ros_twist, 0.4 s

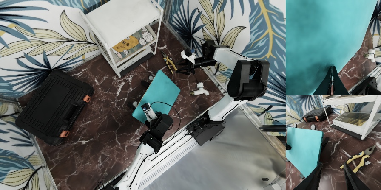R 346 -353 112, 47 76 -46, 75 -61 -24, 53. L 199 -100 77, 46 -46 -76, -14 -88 45, 0. Camera 177 24 814, 20 -16 -97, -56 -83 2

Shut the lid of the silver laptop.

right_twist: {linear: {x: 0.000, y: 0.000, z: 0.000}, angular: {x: 0.00, y: 0.00, z: 0.00}}
right_gripper: {position: 0.053}
left_twist: {linear: {x: 0.059, y: 0.040, z: 0.002}, angular: {x: 0.00, y: 0.01, z: -0.29}}
left_gripper: {position: 0.000}
